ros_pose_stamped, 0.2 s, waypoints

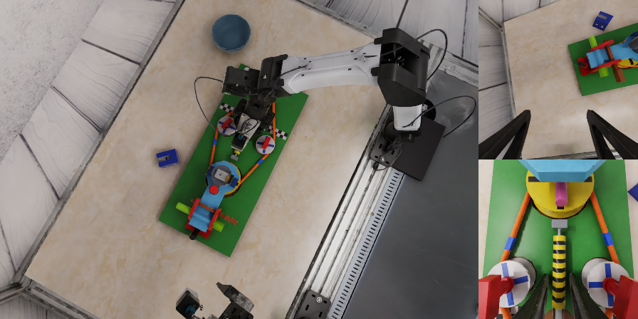R 381 -98 41, 0 50 -87, 100 1 0, 32. L 274 297 212, 55 -1 -84, -23 -96 -14, 80. Camera 318 72 845, 6 -12 -99, -89 -46 0
right_pose: {position: {x: 0.3813, y: -0.0983, z: 0.0412}, orientation: {x: -0.679, y: -0.688, z: -0.182, w: 0.182}}
right_gripper: {position: 0.0318}
left_pose: {position: {x: 0.2742, y: 0.2972, z: 0.2125}, orientation: {x: -0.949, y: 0.132, z: -0.283, w: 0.032}}
left_gripper: {position: 0.0796}

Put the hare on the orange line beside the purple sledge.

right_pose: {position: {x: 0.3808, y: -0.1043, z: 0.0731}, orientation: {x: -0.703, y: -0.668, z: -0.172, w: 0.176}}
left_pose: {position: {x: 0.2734, y: 0.2987, z: 0.2125}, orientation: {x: -0.955, y: 0.078, z: -0.284, w: 0.020}}
left_gripper: {position: 0.0797}
